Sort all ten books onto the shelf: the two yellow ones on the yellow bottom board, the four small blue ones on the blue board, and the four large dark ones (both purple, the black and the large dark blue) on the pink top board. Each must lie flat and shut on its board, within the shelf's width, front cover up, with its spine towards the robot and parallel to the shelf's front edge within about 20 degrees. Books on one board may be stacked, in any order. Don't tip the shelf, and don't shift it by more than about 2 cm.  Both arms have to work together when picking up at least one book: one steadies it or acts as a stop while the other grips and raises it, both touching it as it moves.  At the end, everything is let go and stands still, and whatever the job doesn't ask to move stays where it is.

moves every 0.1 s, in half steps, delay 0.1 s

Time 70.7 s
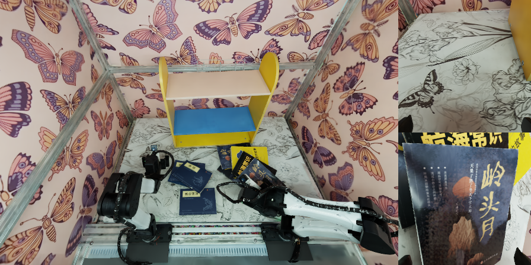C550 R571697326521568570563436543085 L439702376483540590598511514094

R509488487503502488500
R509486489503502488500
R508486491503502488500
R507486490503502488500
R509486494504502491500
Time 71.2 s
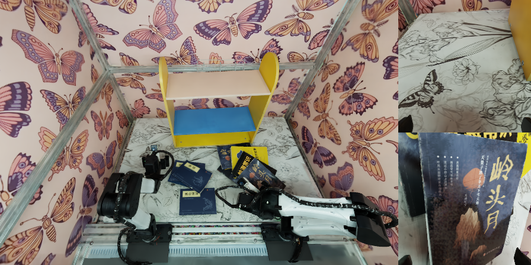C550 R570698323523569569560434546085 L439702376483540590598511514094

R511484498505502492500
R513484502506502494500
R512484503504502493500
R512484503504502493500
R511484502504502493500
R509484504506502494500
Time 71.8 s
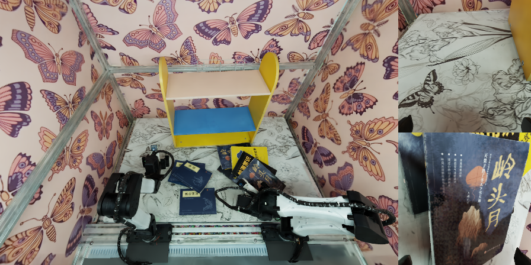C550 R570698322524569569559433546085 L439702376483540590598511514094

R508486503506500494500
R505492503505500496500
R503494502
hold
hold
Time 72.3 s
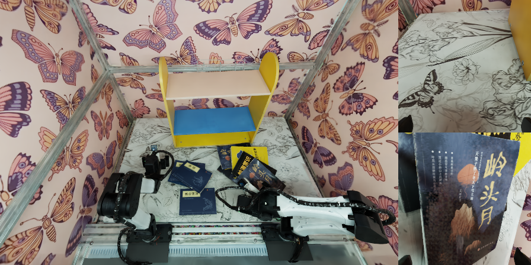C550 R572696322526566570558431544085 L439702376483540590598511514094

hold
hold
hold
R502530504
R505560508
R508560505
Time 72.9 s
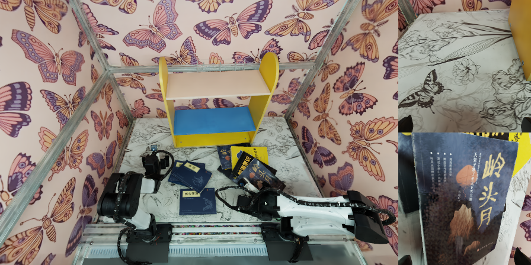C550 R571697323526566570558431543085 L439702376483540590598511514094

R512570508
R506572513
R508570513
R505558510
R498536511
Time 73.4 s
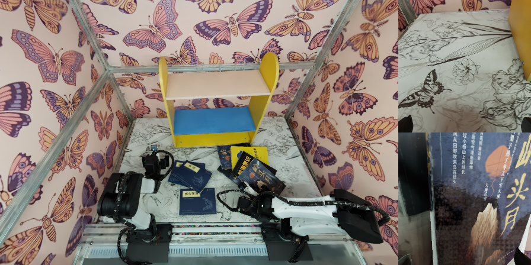C550 R575710324528566570557430544085 L439702376483540590598511514094

R498524511
R510516514
R521512519
R531508522
R530506524
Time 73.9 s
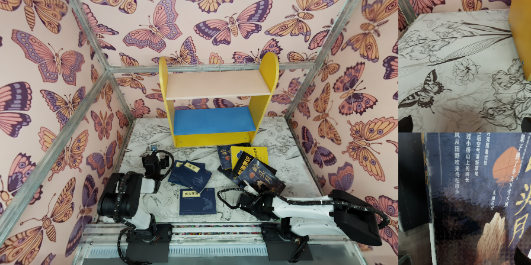C550 R575712326527566570558431543085 L439702376483540590598511514094

R525506524497494498500
R524508523495492497500
R511512512494490498500
R500514507496490499500
R492514502496490502460
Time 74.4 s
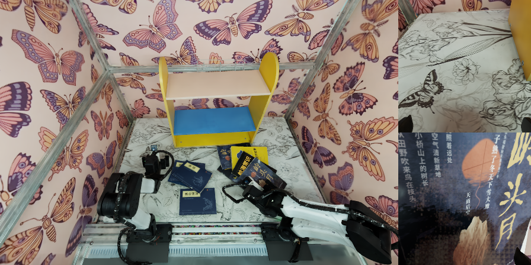C550 R582711331529565570558430541085 L439702376483540590598511514094

R493514500495494504460
R494512498497496505460
R492512497497498505460
R492510497499498504463
R487514494497496505475
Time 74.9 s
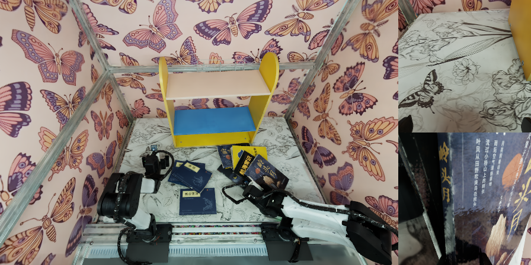C550 R582711331529564571556428541025 L439702376483540590598511514094

R485516490492496505476
R483516489492496505477
R473498483499498497477
R463480476505498492490
R461462475510500488490
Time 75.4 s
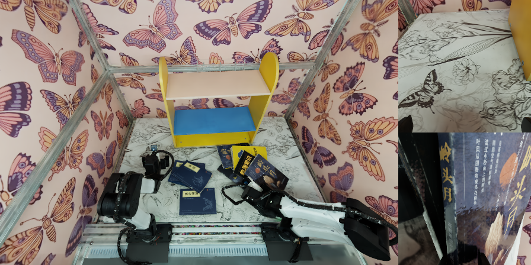C550 R580709331531560574554425539023 L439702376483540590598511514094

R473452480514506485490
R500444486518510480480
R516434494522512474481
R528420501527510470482
R527408506531508468483
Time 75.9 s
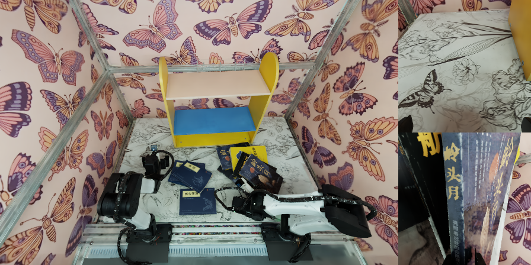C550 R573701328536551578548418532017 L439702376483540590598511514094

R527394506533506464484
R524384506535504461485
R520406506529500466486
R517432506520496473490
R516454505514494478490
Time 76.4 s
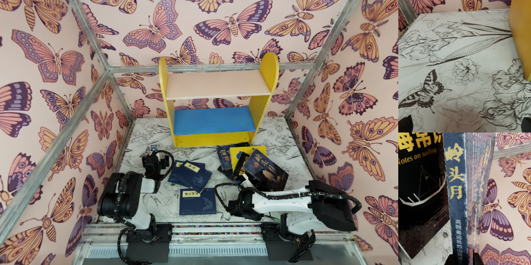C550 R575688329547535581539409517015 L439702376483540590598511514094

R511466505509494482490
R506472506508494484490
R504474505505494484490
R502478504504494486490
R503484502502496489490
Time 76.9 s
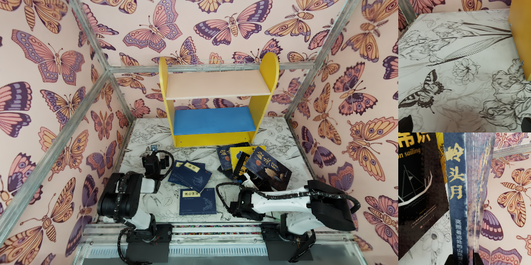C550 R576684329548529583535407513014 L439702376483540590598511514094

R502492501501498491490
hold
hold
hold
hold
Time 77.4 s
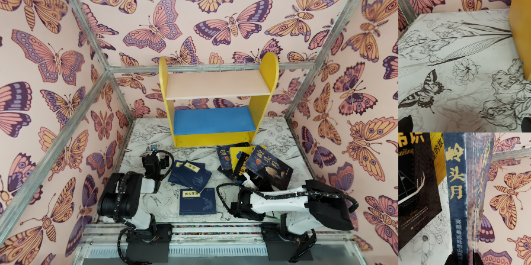C550 R577683329548526584530405512014 L439702376483540590598511514094

hold
R494456513
R488412526
R483372537500494500490
R488356537498488492490
R499402523498488482490
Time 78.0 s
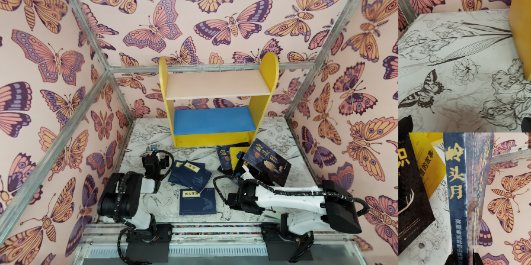C550 R573673332546529584537408511014 L439702376483540590598511514094

R504450512495492478490
R508488505495496478490
R509496504495498485490
R507496504498500489490
R507498504498500492490
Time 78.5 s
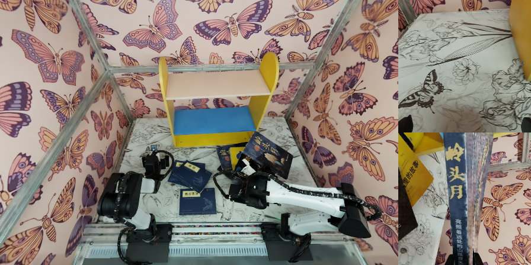C550 R572661335543528586532406514014 L439702376483540590598511514094

R505498503
R503498502
hold
hold
hold
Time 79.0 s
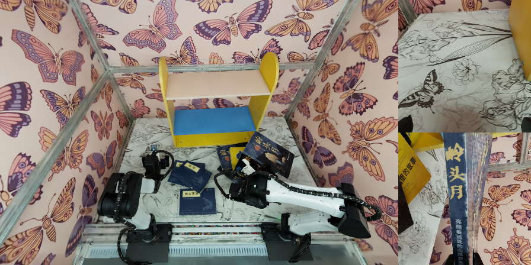C550 R572660335544527585528405516014 L439702376483540590598511514094

hold
hold
R491456511502494501490
R480410523503486499490
R466370533506478499490
R458350539507472497490
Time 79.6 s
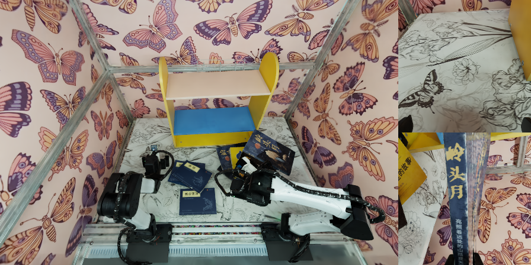C550 R572654337542527586526405517014 L439702376483540590598511514094

R451352542505470489490
R443354547504468486490
R434354553505466489490
R429350554507462493490
R421348558506456499490
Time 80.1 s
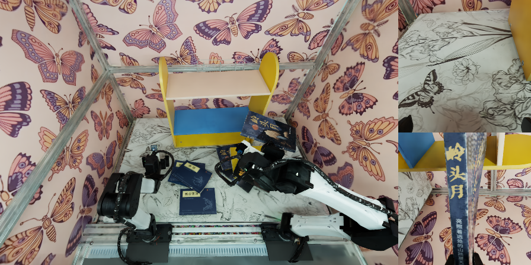C550 R568628344531522592513403519014 L439702376483540590598511514094

R412346562506448502490
R418388549507456507490
R407394554508448505490
R399392560511442505490
R411400552513450513490
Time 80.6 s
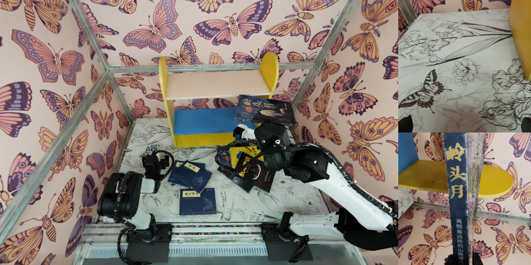C550 R561609353518522596499403523014 L439702376483540590598511514094

R411402552517448518490
R412412555517444518490
R416414555517448521490
R426426566518456524490
R439436572516462527490
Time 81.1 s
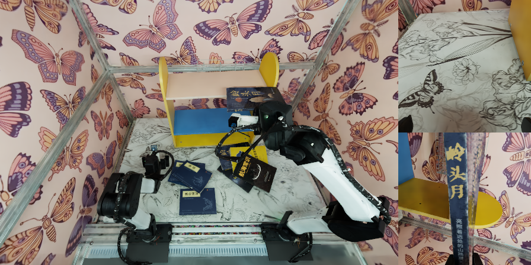C550 R555604364504527596488404527014 L439702376483540590598511514094

R451438585515468529490
R451432564518472531490
R450432563519472529490
R453434568519472529490
R457440584516472527490
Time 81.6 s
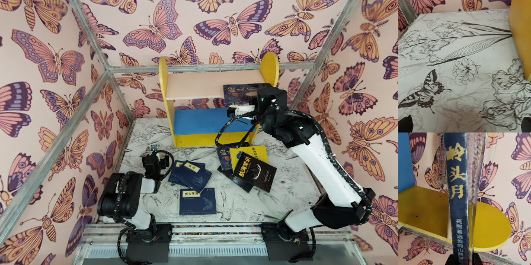C550 R554606378500532595489406532014 L439702376483540590598511514094

R460444569517476525490
R456448567515474524490
R457456570512474522490
R461462585510474521490
R465480590507476519490
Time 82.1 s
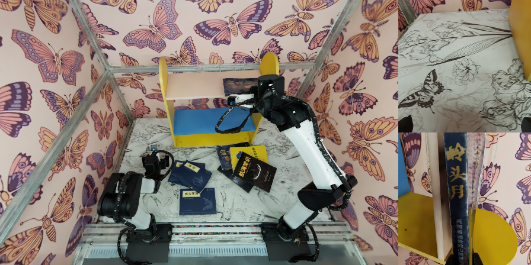C550 R556606392499535594493407535014 L439702376483540590598511514094

R465498582501474517490
R464496555503476514490
R465514546500476512490
R467530543495478508490
R465542542495478508514
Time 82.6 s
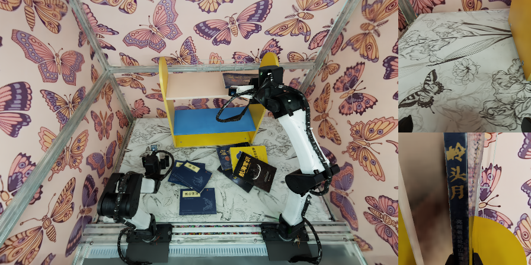C550 R558607404496536593497407536014 L439702376483540590598511514094

R462554540493480507506
R459550533487480506515
R454508527492478512507
R454488494493478514506
R456494464491480513500
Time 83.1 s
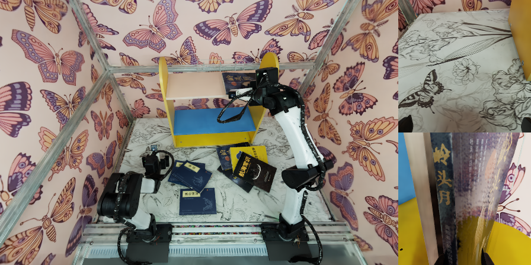C550 R559615407498546589495411545029 L439702376483540590598511514094

R459494457495480516500
R463488447496480514500
R457478448499480516500
R454458453509482520500
R455450459513482520500
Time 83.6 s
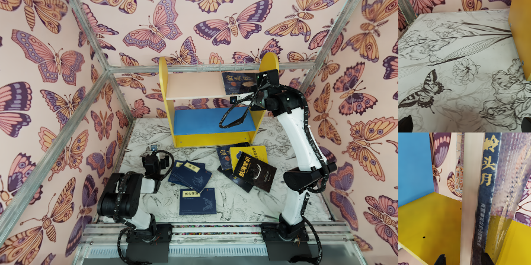C550 R560619400499554584492416554029 L439702376483540590598511514094

R458448465513484520500
R459450475515484521500
R457454482513484520500
R457456482513484520500
R457454482515484521500
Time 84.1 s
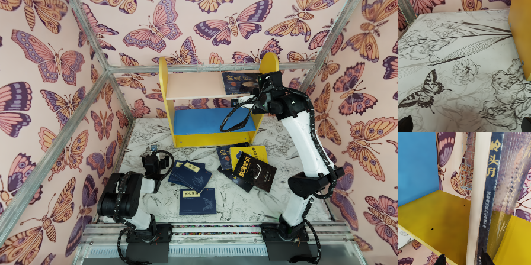C550 R560617394499555583492417555029 L439702376483540590598511514094

R457452479515484521500
R458454484515484521500
R458454492515484521500
R456460498513482520500
R455464499513482520500
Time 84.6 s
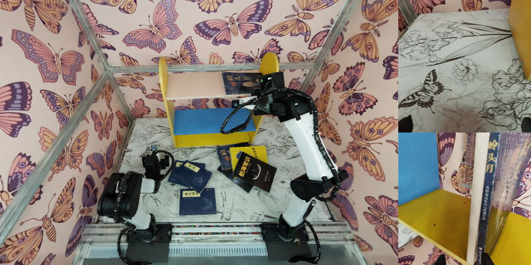C550 R561616391499555584493416554029 L439702376483540590598511514094

R455462499513482520500
R454462501513482520500
R457460500513484520500
R463462502514486519500
R472462503513488516500
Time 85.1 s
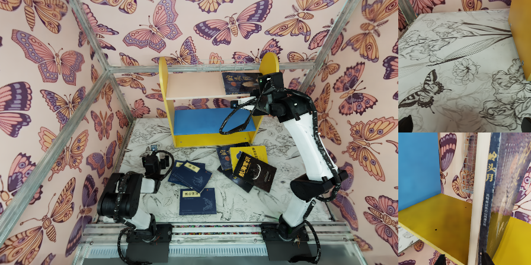C550 R558616390495555584493416554029 L439702376483540590598511514094

R483468503511492512500
R490482505507496507500
R495494504
R499500504
R501504503
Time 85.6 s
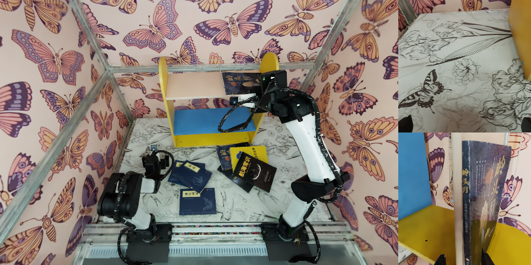C550 R555611391487549586497413549029 L439702376483540590598511514094

R502506501
R502506501
R502506501
R502506501
R502506501
R502506501
R502506501
R502506501
R502506501
R502506501
R502506501
R500506500
R504530483497504501508
R505554467497510501508
R507564452498514503500
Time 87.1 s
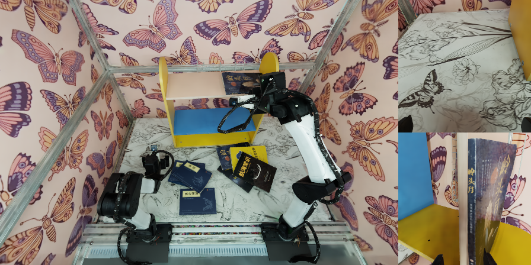C550 R555616390489552585496414552034 L439702376483540590598511514094

R507540452507518507508
R510528459512520510508
R511532462512522510500
R512542463510522511508
R512548463508522510507
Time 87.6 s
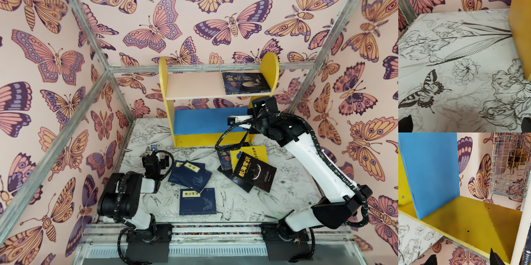C550 R556630379496555584499416555043 L439702376483540590598511514094

R512550463508524510500
R513550461508524510508
R512550460508524510508
R515552459506524509505
R515554459506524509508
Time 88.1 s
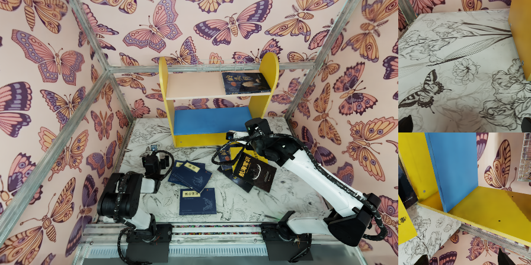C550 R557645368505555583508417555057 L439702376483540590598511514094

R515558459506526509508
R516560458505526508500
R516560458505526508508
R518560457505526508508
R520562455505526508500
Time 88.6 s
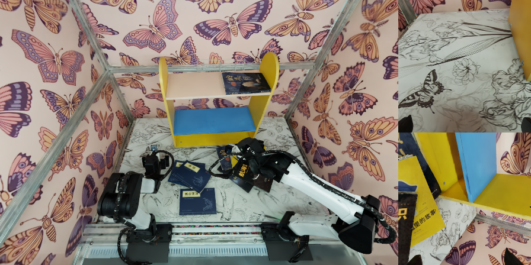C550 R558660358512555582516417553070 L439702376483540590598511514094

R521564454505526508500
R521566454504526505500
R523568453502526504500
R527568451502526501500
R528572449500528500500
